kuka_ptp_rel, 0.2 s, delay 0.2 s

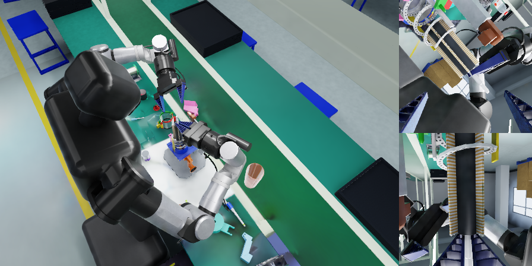R joints -33 -33 14 -99 -113 83 21, 285 16 344, -25 93 -28, -96 -27 0, 10. L joints -42 59 -27 -83 137 89 39, 311 101 355, -30 -90 -32, 64 -44 63, 102. Camera 26 -536 1228, 29 45 -84, 83 -55 0

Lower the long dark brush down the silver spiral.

R: PTP_REL {A1 0.21, A2 0.17, A3 0.18, A4 0.41, A5 0.18, A6 0.03, A7 -0.58}
R: GRIP(0.0)
L: GRIP(103.1)
